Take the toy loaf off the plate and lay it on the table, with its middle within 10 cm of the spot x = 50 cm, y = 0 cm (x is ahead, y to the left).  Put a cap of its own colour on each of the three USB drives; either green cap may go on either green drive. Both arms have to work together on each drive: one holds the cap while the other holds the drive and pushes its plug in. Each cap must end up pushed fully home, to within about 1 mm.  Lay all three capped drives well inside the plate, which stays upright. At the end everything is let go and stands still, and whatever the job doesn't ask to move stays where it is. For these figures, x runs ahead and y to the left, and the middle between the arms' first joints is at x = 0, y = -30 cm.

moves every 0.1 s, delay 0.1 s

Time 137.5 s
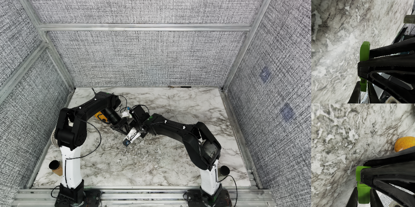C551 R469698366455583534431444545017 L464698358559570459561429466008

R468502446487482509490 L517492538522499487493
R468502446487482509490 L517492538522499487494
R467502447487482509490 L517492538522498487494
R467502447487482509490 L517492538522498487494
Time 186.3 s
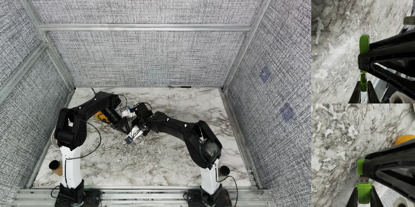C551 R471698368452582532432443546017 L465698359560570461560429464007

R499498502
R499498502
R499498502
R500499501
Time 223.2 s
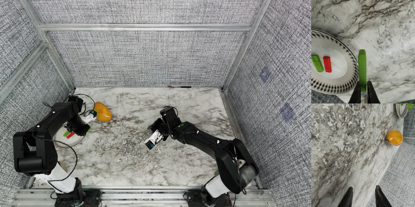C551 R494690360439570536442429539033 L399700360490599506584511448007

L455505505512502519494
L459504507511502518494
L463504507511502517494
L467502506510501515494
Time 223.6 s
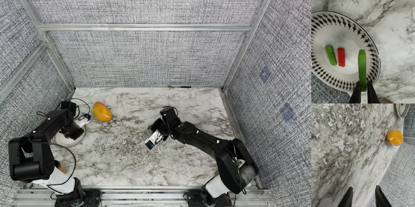C551 R494690360439570536442429539033 L387704359477596514581527448007

L475499506508501512494
L478498506507501511494
L480498505507501510494
L482500501506500509494
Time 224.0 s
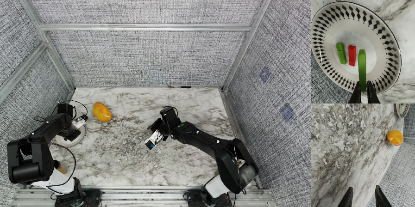C551 R494690360439570536442429539033 L381705360470593520578536449007

L482499501505500509494
L483498502505500509494
L484498502505499509494
L484499500505499508494
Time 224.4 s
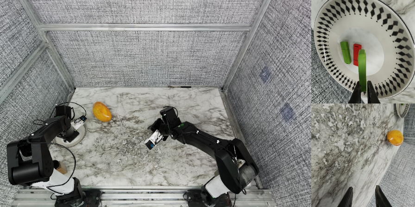C551 R494690360439570536442429539033 L378706361466591523576541449007

L487498500504499507494
L489496500504499506494
L492495500503499505494
L493496499503499505494
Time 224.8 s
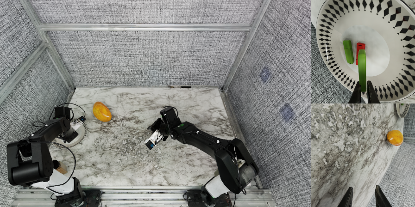C551 R494690360439570536442429539033 L376707361464590525575544450007

L494497498502499505494
L494497498502499504494
L495497499502499504494
L496497500
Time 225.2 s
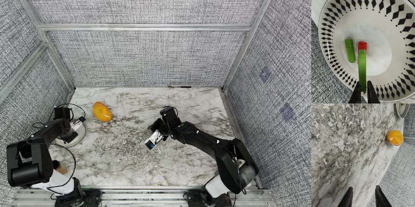C551 R494690360439570536442429539033 L375707361462589526574546450007

L497499500
hold
hold
hold
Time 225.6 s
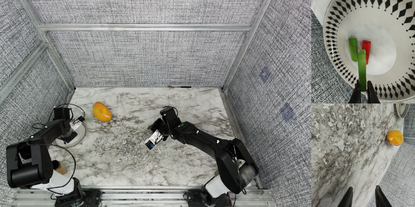C551 R494690360439570536442429539033 L374706361459587527573549452007

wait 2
L501510499
L501518499
L501526500
L500529502
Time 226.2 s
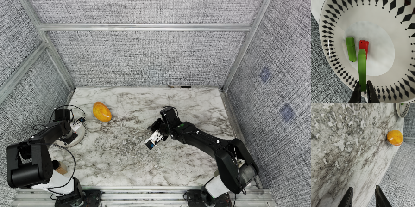C551 R494690360439570536442429539033 L374708360459587527573549452007

L500527504
L499522504
L499512505
L499507505
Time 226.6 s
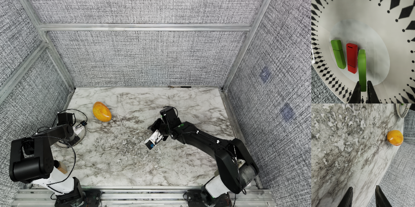C551 R494690360439570536442429539033 L375715359460588527573548451007

L500505503
L500506501
L500506500
L501507499
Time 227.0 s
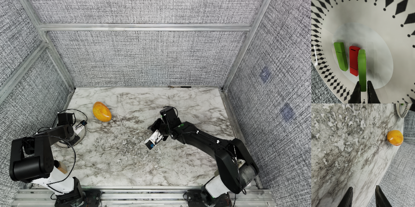C551 R494690360439570536442429539033 L374716361459587529573550452007

L501505499498500499514
L500503499499500499513
L503491498499500499510
L505481497
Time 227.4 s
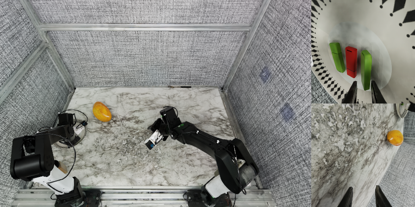C551 R494690360439570536442429539033 L374717360460587527573549452019

L511461493
L516441493
L522429490503499500500
L527432483
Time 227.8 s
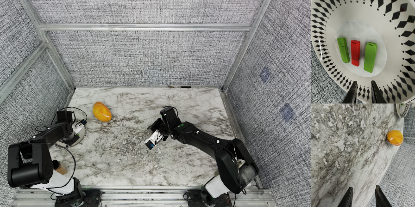C551 R494690360439570536442429539033 L376710359460588526573548451019

L525449477497498499500
L521462475495497499500
L512478479495497499500
L506487485497497500500
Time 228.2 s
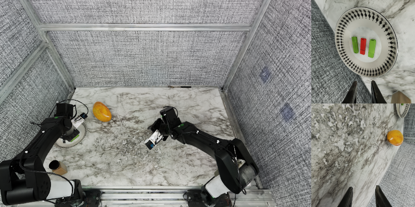C551 R494690360439570536442429539033 L384691356460587529572549451019

L502491490
L502490495
L502490497
L502490499
